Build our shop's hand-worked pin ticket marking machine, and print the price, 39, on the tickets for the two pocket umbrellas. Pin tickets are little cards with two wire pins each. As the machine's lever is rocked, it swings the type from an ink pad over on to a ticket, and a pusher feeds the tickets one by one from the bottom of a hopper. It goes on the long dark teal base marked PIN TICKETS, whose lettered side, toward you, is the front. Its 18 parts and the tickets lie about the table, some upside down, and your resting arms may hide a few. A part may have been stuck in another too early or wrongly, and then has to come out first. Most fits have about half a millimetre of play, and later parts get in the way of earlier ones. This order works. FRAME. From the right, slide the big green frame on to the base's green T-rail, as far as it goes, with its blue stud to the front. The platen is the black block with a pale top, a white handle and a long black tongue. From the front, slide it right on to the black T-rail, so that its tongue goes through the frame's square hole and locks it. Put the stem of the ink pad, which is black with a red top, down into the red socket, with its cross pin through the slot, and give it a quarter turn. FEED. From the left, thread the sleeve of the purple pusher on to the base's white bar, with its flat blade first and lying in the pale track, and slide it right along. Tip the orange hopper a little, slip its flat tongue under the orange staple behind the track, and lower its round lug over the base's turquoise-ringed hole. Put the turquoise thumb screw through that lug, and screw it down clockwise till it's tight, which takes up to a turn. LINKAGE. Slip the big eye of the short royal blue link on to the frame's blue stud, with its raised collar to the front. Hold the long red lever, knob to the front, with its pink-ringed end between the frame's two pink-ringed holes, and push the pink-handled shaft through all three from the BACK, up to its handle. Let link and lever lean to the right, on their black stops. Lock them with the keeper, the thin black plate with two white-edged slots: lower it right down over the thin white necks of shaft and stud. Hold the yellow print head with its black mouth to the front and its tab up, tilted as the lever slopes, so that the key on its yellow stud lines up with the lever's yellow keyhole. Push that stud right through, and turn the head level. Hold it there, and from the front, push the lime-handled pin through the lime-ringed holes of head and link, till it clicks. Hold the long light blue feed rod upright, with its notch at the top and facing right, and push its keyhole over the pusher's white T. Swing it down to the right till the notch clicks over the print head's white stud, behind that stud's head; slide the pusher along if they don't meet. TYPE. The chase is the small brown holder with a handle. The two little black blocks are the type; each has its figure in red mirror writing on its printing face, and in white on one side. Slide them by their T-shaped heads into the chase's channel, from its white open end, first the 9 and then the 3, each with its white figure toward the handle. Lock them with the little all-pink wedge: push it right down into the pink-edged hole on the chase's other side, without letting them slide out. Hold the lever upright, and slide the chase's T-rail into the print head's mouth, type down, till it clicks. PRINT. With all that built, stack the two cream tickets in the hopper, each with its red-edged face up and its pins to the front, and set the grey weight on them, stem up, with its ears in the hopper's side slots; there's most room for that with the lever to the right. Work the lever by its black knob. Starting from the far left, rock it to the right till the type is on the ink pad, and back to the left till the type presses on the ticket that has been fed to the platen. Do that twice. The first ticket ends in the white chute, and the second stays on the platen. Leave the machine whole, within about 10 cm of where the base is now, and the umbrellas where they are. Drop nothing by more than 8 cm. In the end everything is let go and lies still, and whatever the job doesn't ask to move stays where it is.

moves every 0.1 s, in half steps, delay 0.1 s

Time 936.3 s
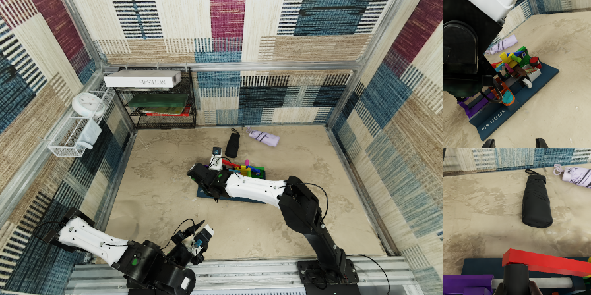C550 R492683377511550586599500487017 L484660304557528577568537436030

R497502497
R497502497
R497502497
R497502497
R497502497
R497502497
R497502497
R497502497
R497502497
hold
R497500497499498498527
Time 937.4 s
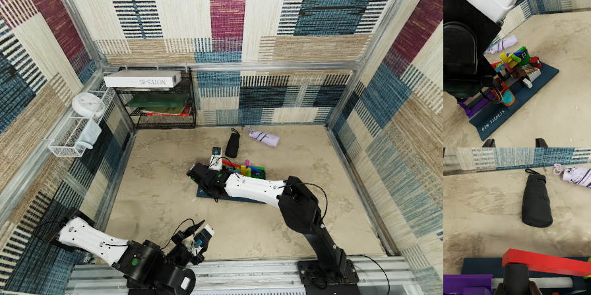C550 R492683377511550586599500487018 L484660304557528577568537436030

R497500497499498498527
R497500500500498500517
R497498500
R497496503
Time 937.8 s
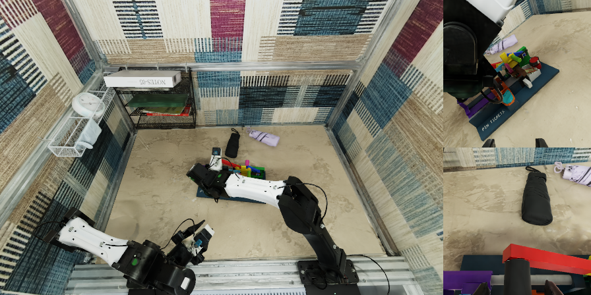C550 R492684376511551585599499488044 L484660304557528577568537436030

R498496501
R498496501
hold
hold
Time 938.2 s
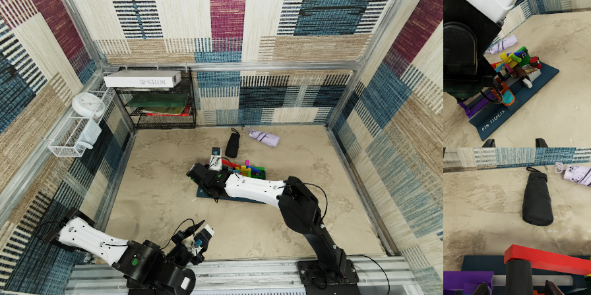C550 R491683376510551585599499488044 L484660304557528577568537436030

hold
hold
hold
R506494482
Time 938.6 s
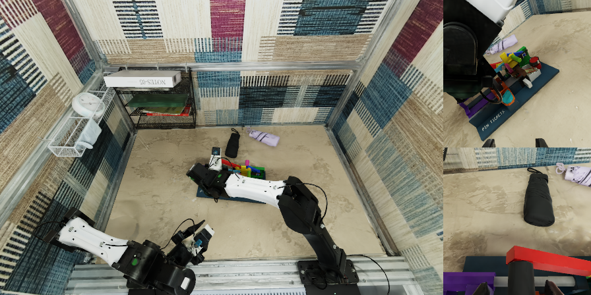C550 R491683377510551585599500488044 L484660304557528577568537436030

R507486465499504498500
R501468449
R495448439501502502500
R513432444504502505500
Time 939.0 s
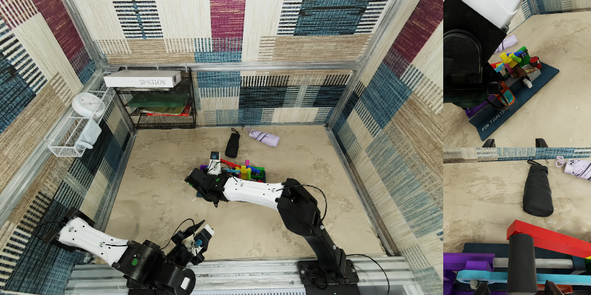C550 R490686369511553584599495490044 L484660304557528577568537436030

R532416454508504509500
R557416468508508509500
R564430477508510506500
R558450479505508503500
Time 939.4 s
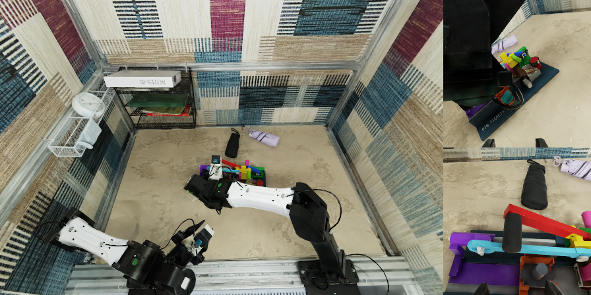C550 R494677362508553585600499491044 L484660304557528577568537436030

R541468486506506500500
R535472489506506500500
R531468490504506502500
R533464490505506503500
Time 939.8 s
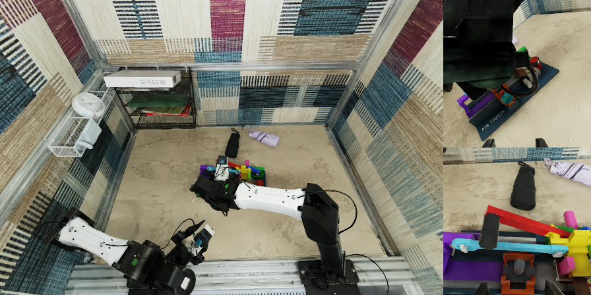C550 R498677360510553584600497490044 L484660304557528577568537436030

R532460491505506503500
R531462490505504503500
R529466491505504503500
R529468491505504503500
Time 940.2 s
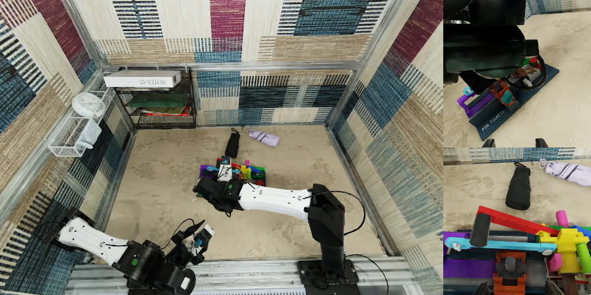C550 R501675358509553584600498490044 L484660304557528577568537436030

R523468493505504503500
R519468497505504503500
R514472498505504503500
R514474498505504503500
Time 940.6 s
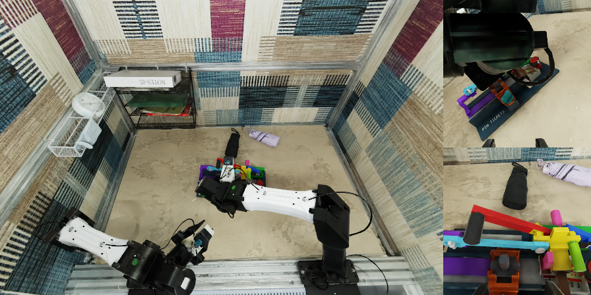C550 R503674358509553584600498490044 L484660304557528577568537436030

R514474498505504503500
R513474500505504503500
R511474501505504503500
R508484501504504502500
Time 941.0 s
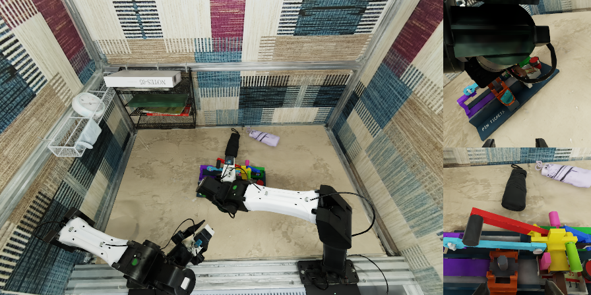C550 R504672358509552585599499490044 L484660304557528577568537436030

R506494500
hold
hold
hold
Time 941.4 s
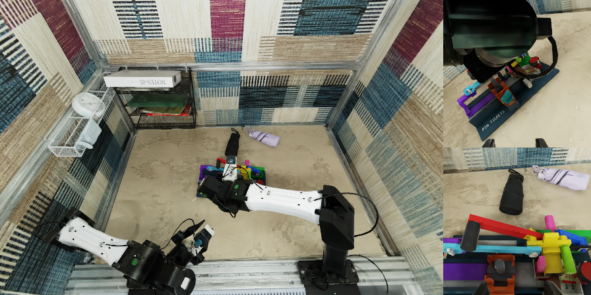C550 R505671358510551585599499488044 L484660304557528577568537436030

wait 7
R516490497496508498494
R535478494493514498494
R552480493490524498488
R564490493490532498488
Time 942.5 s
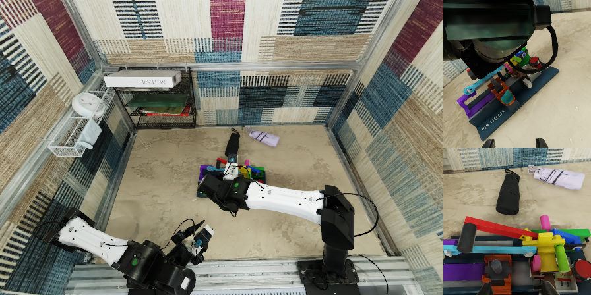C550 R507668357514553584599500484035 L484660304557528577568537436030

R573516496490538495488
R574540498489542493488
R569576502491538489488
R561596498491532486489
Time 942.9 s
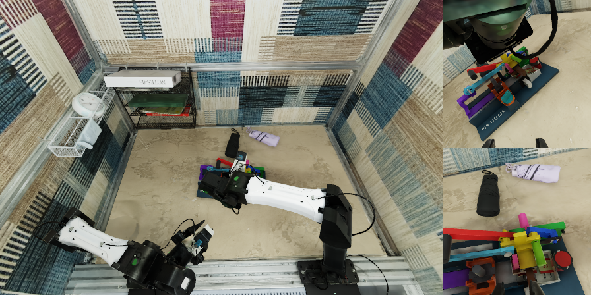C550 R514669356527556579594501467016 L484660304557528577568537436030

R549596496494524487491
R540590498494516487493
R528566500497510490495
R522558505498506491500
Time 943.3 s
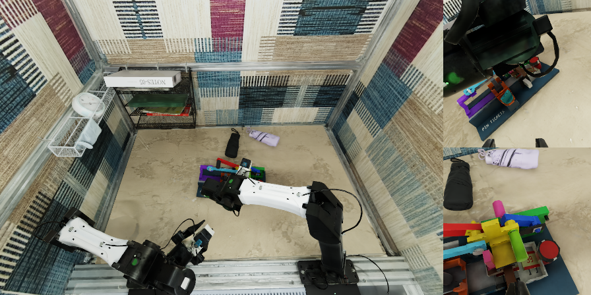C550 R520680355536557574591497459000 L484660304557528577568537436030

R518552509499504493500
R518548509499504493500
R520548512498504491500
R522542513498502491500
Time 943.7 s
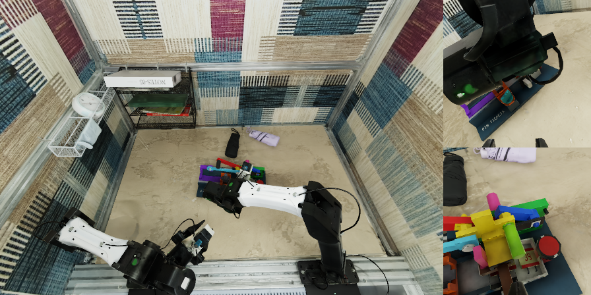C550 R520684356536557574591498458000 L484660304557528577568537436030

R523542515497502490500
R522540513495502488500
R519534510497502490500
R521536509495500488500
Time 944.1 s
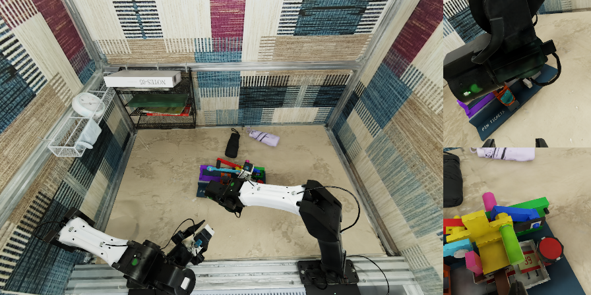C550 R521687358536557574590500456000 L484660304557528577568537436030

R522538508494500487500
R522536508494500487500
R521530506494500487500
R518530503494500487500
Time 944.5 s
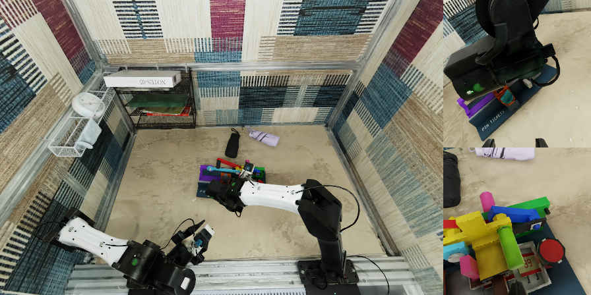C550 R522688359536556574590499456000 L484660304557528577568537436030

R517528501494500487500
R517526501494500487500
R518526500494500487500
R518526500494500487500
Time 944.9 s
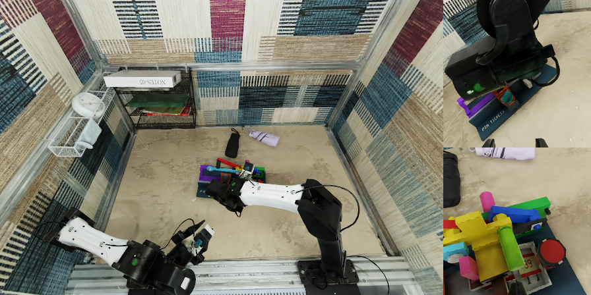C550 R523689359537556574590498457000 L484660304557528577568537436030

R516524500495500488500
R510514499496500493500
R503504500
hold
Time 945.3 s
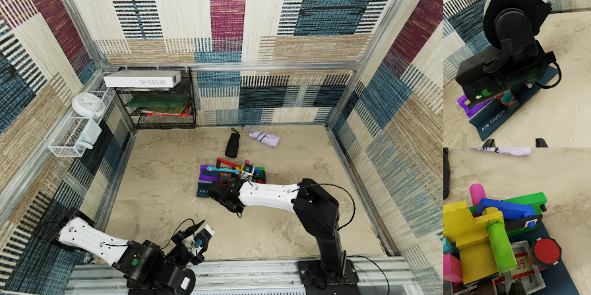C550 R524692359539556573590493457000 L484660304557528577568537436030

hold
R500498503
R500498506
R501498507
R499496508
R498496510503500503500
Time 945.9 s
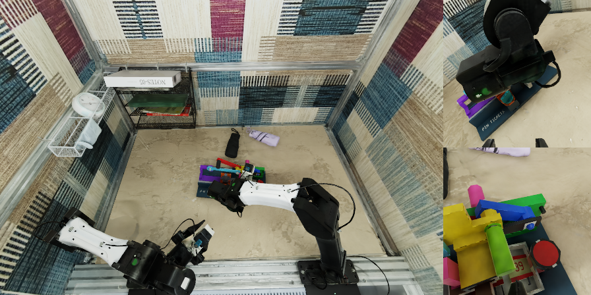C550 R525692360540556572590492457000 L484660304557528577568537436030

R496496511
R496496511
R496494511
R498494510504500502500
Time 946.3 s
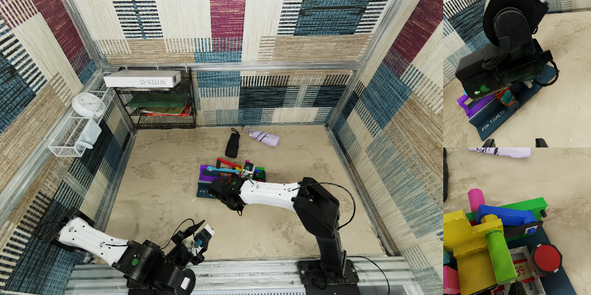C550 R525692361540556572590492457000 L484660304557528577568537436030

R498494510
R498494510
R499496508
R499496508
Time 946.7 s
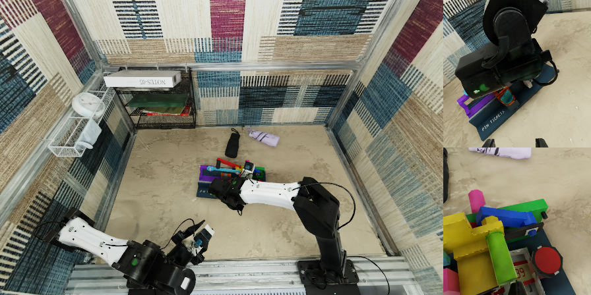C550 R525692361540556573590491457000 L484660304557528577568537436030

R498496507
R500496506
R501496507
R500496506
R500496506
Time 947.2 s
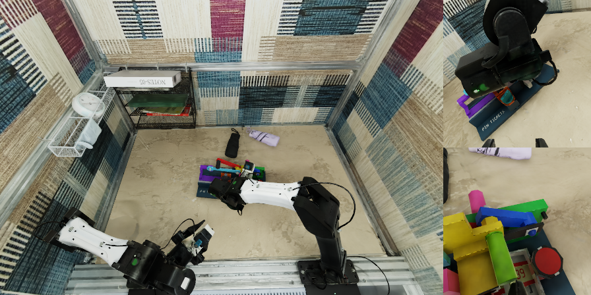C550 R525692361540556573590492457000 L484660304557528577568537436030

R498496504
R498496504
R498496504
R500496503
R500496503
R500496503
R500496503
R500496503
R500496503
R503492485500500500500
R504488465497500497500
R499468462
R496448461497496497500
R486430465496490498500
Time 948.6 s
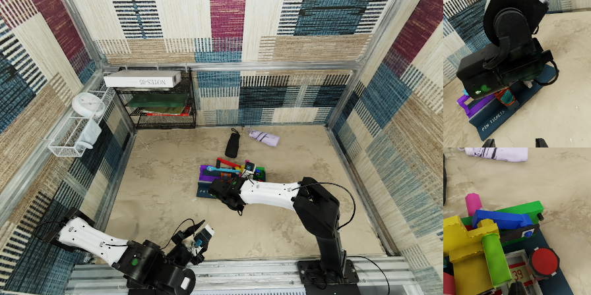C550 R526690360542554573589492455000 L484660304557528577568537436030

R480418467494484502500
R473404471498476507500
R468398472498468507500
R466408469501460507526
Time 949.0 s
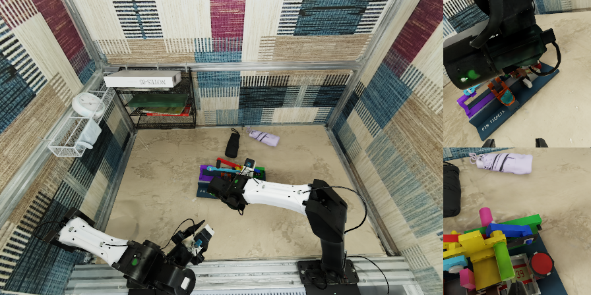C550 R524678359535553578592497461000 L484660304557528577568537436030

R469426466502456509526
R477468464500460503538
R479496468496466498522
R475514471495470497512
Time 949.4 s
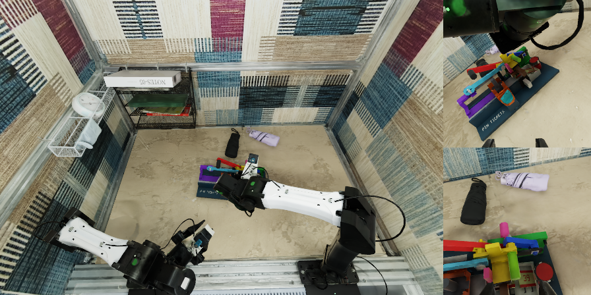C550 R523668356521549584597501475047 L484660304557528577568537436030

R475518474493476498500
R478514471493478501500
R481508471494478502500
R483506470493480504500
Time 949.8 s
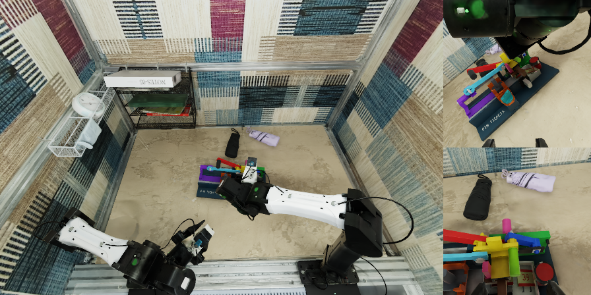C550 R523671356518548586598498481047 L484660304557528577568537436030

R481504474493482504500
R476502478491486505500
R478504477491486505500
R481504477490486503500
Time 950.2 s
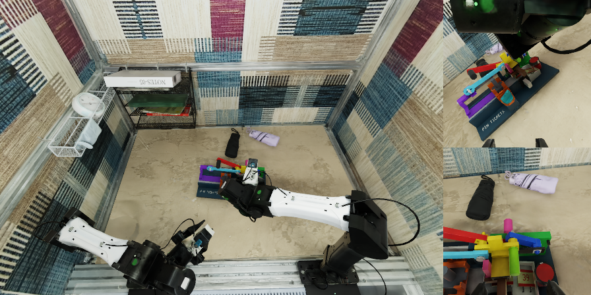C550 R523671355516547587598499482047 L484660304557528577568537436030

R481506477490486503500
R485506479491488502500
R490506485493492501500
R496508493494496500500
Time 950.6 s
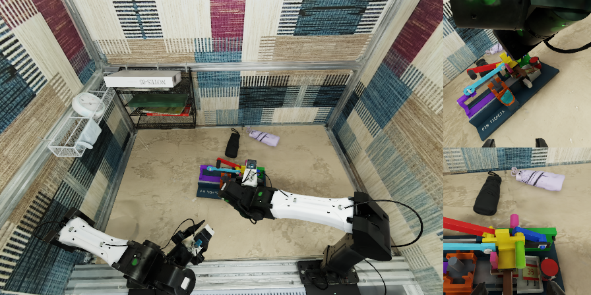C550 R521670353511550586599500487047 L484660304557528577568537436030

R500506497
R502504499
hold
hold
